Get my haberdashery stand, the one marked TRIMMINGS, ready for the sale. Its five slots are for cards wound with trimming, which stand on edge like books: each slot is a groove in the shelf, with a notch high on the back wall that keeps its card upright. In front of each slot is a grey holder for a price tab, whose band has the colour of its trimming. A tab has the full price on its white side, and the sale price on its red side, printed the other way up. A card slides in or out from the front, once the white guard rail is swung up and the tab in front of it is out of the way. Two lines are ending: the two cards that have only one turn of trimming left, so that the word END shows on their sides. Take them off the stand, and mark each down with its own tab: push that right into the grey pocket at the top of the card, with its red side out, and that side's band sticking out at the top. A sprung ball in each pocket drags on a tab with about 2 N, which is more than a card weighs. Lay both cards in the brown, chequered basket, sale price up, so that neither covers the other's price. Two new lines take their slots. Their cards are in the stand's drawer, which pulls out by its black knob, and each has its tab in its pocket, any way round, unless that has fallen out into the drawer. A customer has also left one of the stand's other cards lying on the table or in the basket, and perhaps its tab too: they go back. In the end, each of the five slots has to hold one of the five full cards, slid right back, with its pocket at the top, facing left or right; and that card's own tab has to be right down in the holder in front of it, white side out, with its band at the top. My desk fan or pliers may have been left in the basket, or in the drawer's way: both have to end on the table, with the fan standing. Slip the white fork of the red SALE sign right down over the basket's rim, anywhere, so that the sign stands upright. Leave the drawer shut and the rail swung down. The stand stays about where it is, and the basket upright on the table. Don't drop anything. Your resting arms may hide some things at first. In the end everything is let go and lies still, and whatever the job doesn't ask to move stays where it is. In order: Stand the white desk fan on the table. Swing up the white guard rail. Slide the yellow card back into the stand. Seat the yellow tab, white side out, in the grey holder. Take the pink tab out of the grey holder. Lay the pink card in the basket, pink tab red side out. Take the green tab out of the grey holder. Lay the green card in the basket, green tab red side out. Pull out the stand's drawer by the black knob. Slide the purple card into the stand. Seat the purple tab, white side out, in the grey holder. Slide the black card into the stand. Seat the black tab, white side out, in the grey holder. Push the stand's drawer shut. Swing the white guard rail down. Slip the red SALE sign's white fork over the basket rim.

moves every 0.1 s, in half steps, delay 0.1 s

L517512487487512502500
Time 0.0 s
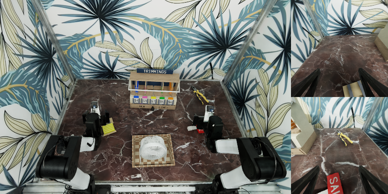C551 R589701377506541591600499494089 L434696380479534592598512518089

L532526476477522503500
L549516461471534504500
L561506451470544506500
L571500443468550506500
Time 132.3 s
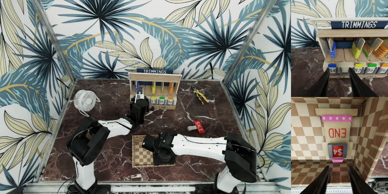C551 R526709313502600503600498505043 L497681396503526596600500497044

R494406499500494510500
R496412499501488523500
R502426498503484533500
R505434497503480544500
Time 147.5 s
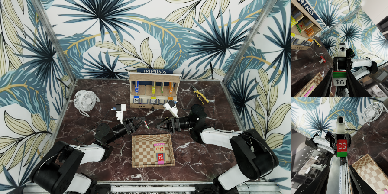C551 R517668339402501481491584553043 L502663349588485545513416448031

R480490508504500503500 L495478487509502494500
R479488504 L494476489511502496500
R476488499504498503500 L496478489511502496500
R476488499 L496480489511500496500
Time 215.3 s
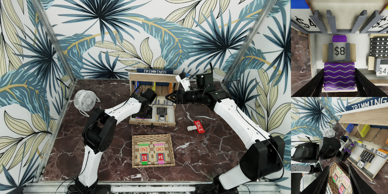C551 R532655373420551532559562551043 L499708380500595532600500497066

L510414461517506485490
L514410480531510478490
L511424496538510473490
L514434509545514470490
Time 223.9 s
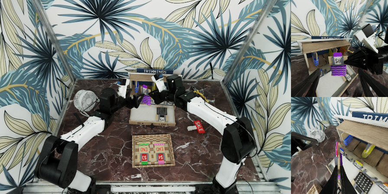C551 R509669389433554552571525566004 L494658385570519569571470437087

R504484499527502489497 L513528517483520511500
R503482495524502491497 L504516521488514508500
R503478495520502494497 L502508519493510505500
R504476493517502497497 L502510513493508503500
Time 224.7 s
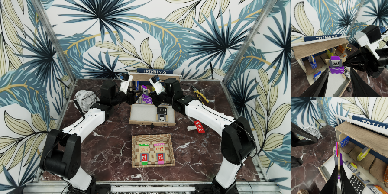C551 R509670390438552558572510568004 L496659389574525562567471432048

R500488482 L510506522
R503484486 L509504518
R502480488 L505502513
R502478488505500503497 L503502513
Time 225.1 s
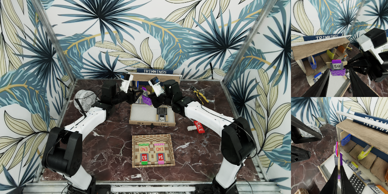C551 R509672389438553558572509569004 L496660390574526562567471432044

R502478488 L503502513
R502478488 L503504513
R500480490 L502504509
R499488494 L501504504
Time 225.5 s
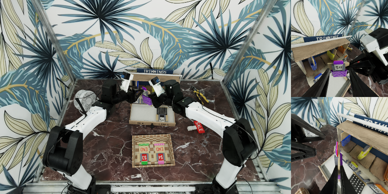C551 R509670388437551559572508569004 L496660391574525562567471432044

hold
R502508500
R502508500
R500504500
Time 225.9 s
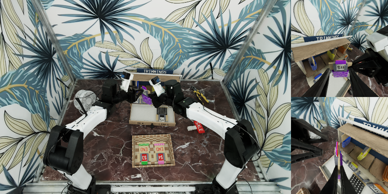C551 R509669387437550559572508569004 L496660392574526562568470432044

R500504500
R500504500
R500504500
R500504500
R500504500
R500504500
R500504500 L503502505
L509500508500498500500
R500504500 L516502513
L521500515500498498500
L518500514
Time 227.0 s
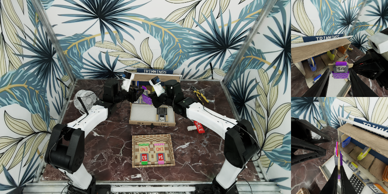C551 R509669387437550560572508569004 L499661394574526563568470433044

L514498513
L512496511
L514496511502500498500
L516496510
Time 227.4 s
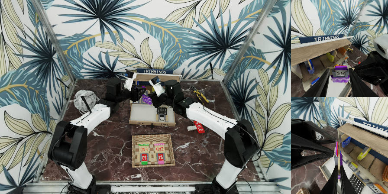C551 R509669387437550560572508569004 L501661395573526563568469433044

L514500509
L515500507502502498500
L509498506
L505496503
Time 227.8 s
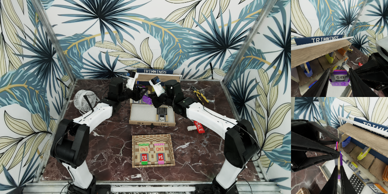C551 R509669387437550559572508569004 L503662397574526562568469433044

L502494500
L502494500
L502494500
L502494498
L502496498
hold
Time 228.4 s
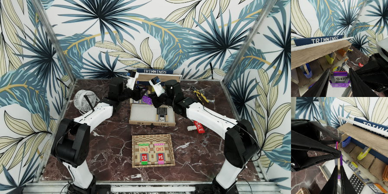C551 R509669387437550559572508569004 L503661397574525563567469433044

hold
hold
hold
L500500498500500500479
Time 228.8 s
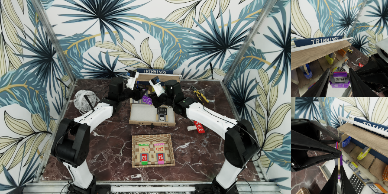C551 R509669387437550559572508569004 L503661397574524563567470433044

L500500498500500500479
L500500498500500500489
L500500500500500500493
L500502498500500500493
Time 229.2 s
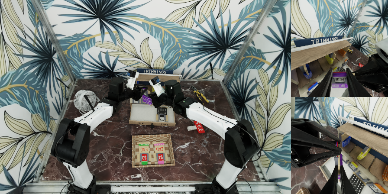C551 R509669387437550559572508569004 L503661397574524563567470432031

L500502500500500500493
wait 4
R497496504502500500508 L501506496496500501508
R497490505505500503500 L501512494494502501500
R494490507507500504500 L499516494491502502500
R494492507507500504500 L500518492489502502500
R497498505505500503500 L500518492489502502500
R498504502 L500518492491502502500
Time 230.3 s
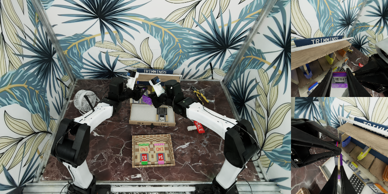C551 R509669387437550559572508569004 L503661397574525563567470433031

R500512500502500500500 L502516492491502502500
R502518498 L502516492491502502500
R506530493496500497500 L501510494494502501500
R509542487493500494500 L501506494496502499500
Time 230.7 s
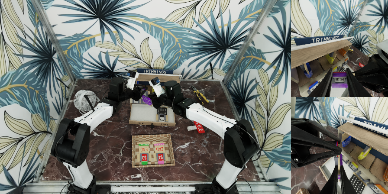C551 R509670387437550559572508569004 L503662397573526563568469434031

R510538490491500494500 L503500496
R513544486489502492500 L502494498502502498500
R516550483488502489500 L502490498
R516556481486502489500 L502488498505502497500
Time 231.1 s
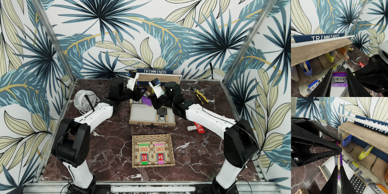C551 R509671387437550559571508570004 L503663397573528562568468434031

R519558479484500487500 L502482500507502497500
R519560477482500486500 L502478500509502496500
R519558479482500486500 L502476502509502496500
R521562476482500486500 L502476502509502496500
R522568474480500486500 L502476502509502496500
R522570474481500484500 L502476502509502496500
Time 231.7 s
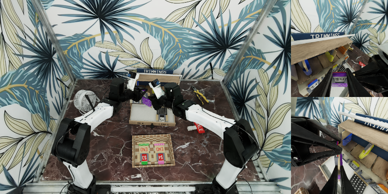C551 R509674386437551559572508569004 L503665396573529562568468434031

R519560477482500486500 L502474502509500496500
R519554479484500487500 L502474502509500496500
R519554479484500487500 L500476502509500496500
R519554479484500487500 L500476502509500496500
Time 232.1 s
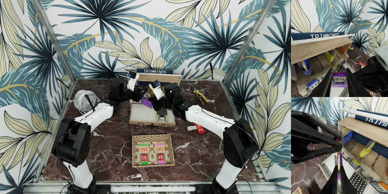C551 R510674386437552559572508569004 L503664397573528562568468434031

R519554479484500487500 L500478502509500498500
R517548479484500489500 L500482500507500497500
R511536484487500491500 L500488500
L496506497
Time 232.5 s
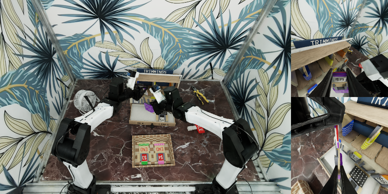C551 R512683382442561554573510568004 L504660397575522563567470431031

R491470513509500506500 L497518495491500504500
R491464514513500509500 L497522495489500506500
R491464514513500509500 L497522495489500506500
R491466514511500506500 L496518497491500504500
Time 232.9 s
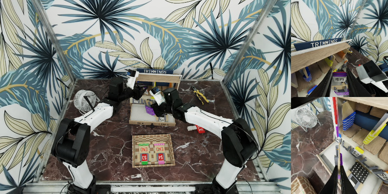C551 R513685381443563552573510568004 L504660397575522563566470431031

R492470511509500506500 L498510500
R494476507507500504500
R497480505505500503500
R499486504 L500494502
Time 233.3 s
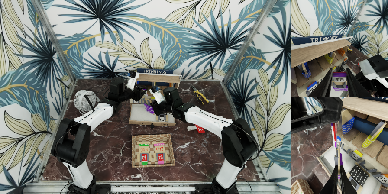C551 R512683383442561554573510568004 L503662396574526562567468433031

R500488502 L500494502
R500492500 L500494502
R502494498
R502496498
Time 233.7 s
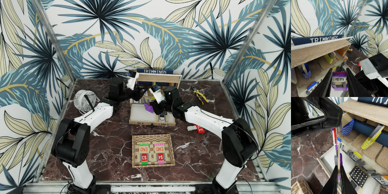C551 R512682383441560555573509568004 L504662397574525562567468433031

R500496498
R500496498
R502496498
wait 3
R500504498
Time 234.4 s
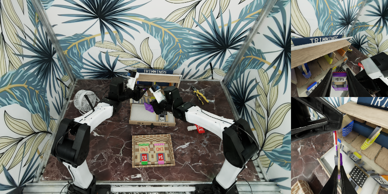C551 R512681383441559555573509568004 L504662397574525562567469432031

R500504498
R511498494505514497490 L487502503502500500490
R523492488511528496496 L474506505
R523492466515538497497 L449514512504498503490
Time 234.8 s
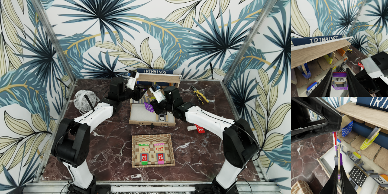C551 R513680383444558559575506565004 L503661397575525561566469432031

R519494449517542497497 L423522519503494505490
R514500454515540499497 L423528515501494506490
R511502468516540501497 L426538513498490508490
R512506482516542503497 L428546512496488507490
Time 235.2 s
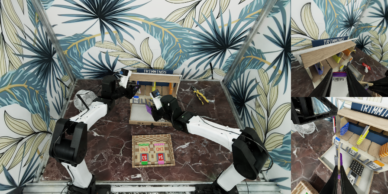C551 R512677373454554571584500554004 L491662401571524566570473434031

R508510481516542503497 L421550514494486509490
R509508487514534503497 L434544511494488507490
R502508488518538504497 L445552509494478511490
R496510491521546506497 L454566505491468514490
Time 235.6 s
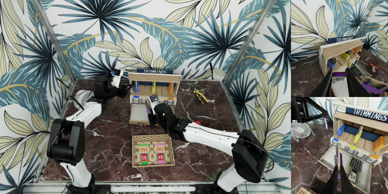C551 R511677370464548580590497543004 L481664404566526571575475439031

R483516494523548507497 L466572505488456520490
R475528503521550506497 L478562510489448522490
R481520525523552507497 L483548511492460519490
R484498540526552512497 L478544510493472513490
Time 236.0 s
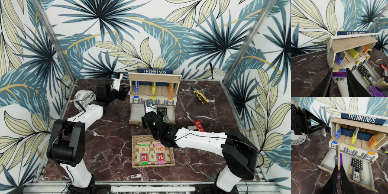C551 R505678368480538590597494524004 L480671405550533580587482453031

R490480549527548516497 L468542508493480507490
R493476552525544515497 L471540504491484504490
R499490536518532510497 L477538501491488504490
R503508535511522504497 L480540498491490502490
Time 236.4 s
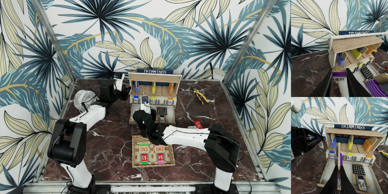C551 R501673375493526596600499507004 L479671406546534582589483457031

R507522536506516501497 L482538498491492502490
R502528539502512498497 L484538497491492502490
R502530539500510498497 L486532499491492502490
R502532531501508496497 L490524500494494501490
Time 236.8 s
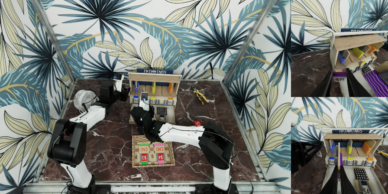C551 R500671380498521598600503501004 L478673405544535583590484459031

R501534525499506496497 L494518501
R500538520497504493497 L498516500
R499540522497504493497 L500510500
R501542523497504493497 L502508500
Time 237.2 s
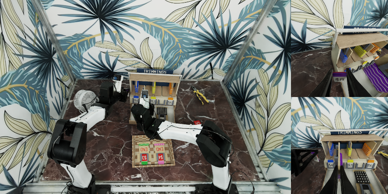C551 R501671383500520598600504499004 L476675405542537583591484461031

R499544522495502493497 L502506500
R499542516495502493497 L502504500
R496538509495500495497
R493538505495500495497
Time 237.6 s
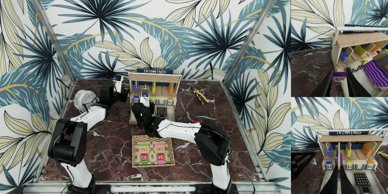C551 R502671386502520598600504498004 L476676405542538583591483462031

R493540505495500495497
R493540505495500493497
R495540505495500493497
R495536503495500495497
R498522502
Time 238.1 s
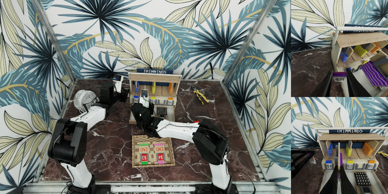C551 R501674386502521598600502498004 L476676405542538583591483462031

R500508500
hold
hold
R501502504
R501502506
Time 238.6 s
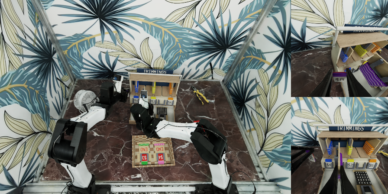C551 R501676386502522598600501498004 L476676405542538583591483462031

R502506513
R501508516
R499508516
R497506516
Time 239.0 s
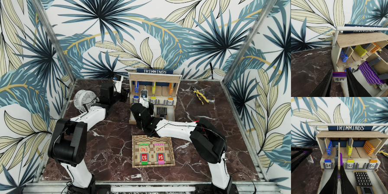C551 R501677388502522597600501497004 L476676405542538583591483462031

R497502516502500502497
R497500514
R499500514
R498500512
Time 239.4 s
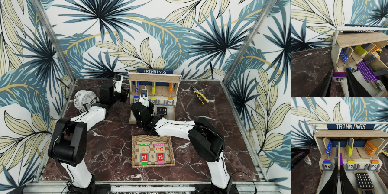C551 R501679390503523597600501497004 L476676405542538583591483462031

R498498510
R497496505
R497496504
R497498504
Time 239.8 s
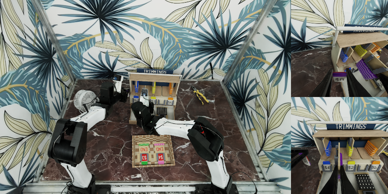C551 R501679391503523597600502497004 L476676405542538583591483462031

R497496504
R498496502
hold
hold
hold
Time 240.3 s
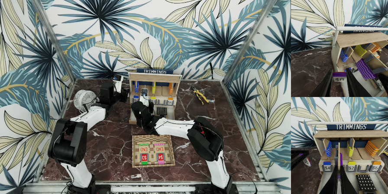C551 R501678391502522598600502497004 L476676405542538583591483462031

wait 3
R500502502500500500508
R499502506
R500502512
R499504516
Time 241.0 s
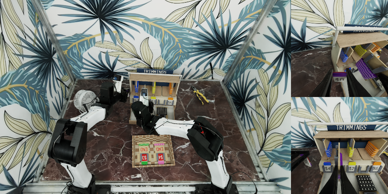C551 R501678392502522598600502497004 L476676405542538583591483462031

R500504520
R501504523
R501504525
R499504526
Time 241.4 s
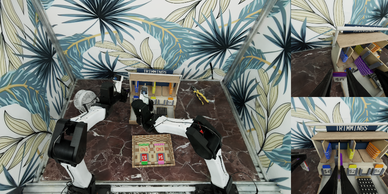C551 R501678395503521598600502496004 L476676405542538583591483462031

R498506530
R497506532496498497500
R499506536
R498506538497496495500
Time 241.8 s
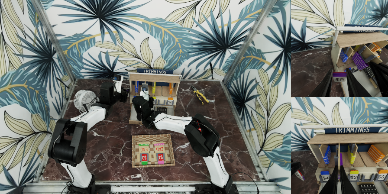C551 R501678401504521598600503496004 L476676405542538583591483462031

R498508538497496495500
R499508536496496497500
R497508524
R498508520
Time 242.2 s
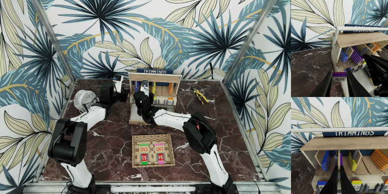C551 R502678407503521598600503496004 L476676405542538583591483462031

R497508516
R497508516
R499508516
R499508516
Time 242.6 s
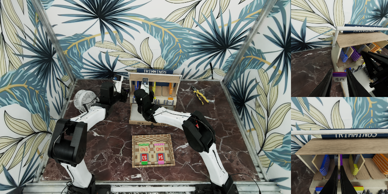C551 R502678410503521598600503496004 L476676405542538583591483462031

R499506516
R499506514498500498500
R500506512
R498506508
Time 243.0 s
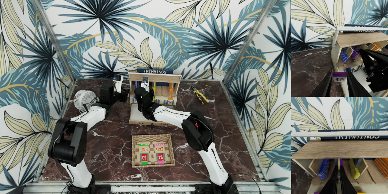C551 R502678413503521598600503496004 L476676405542538583591483462031

R499506504
R499506504
R501506504
R501506504
R499506504
R501506504
R501506504
R501506504
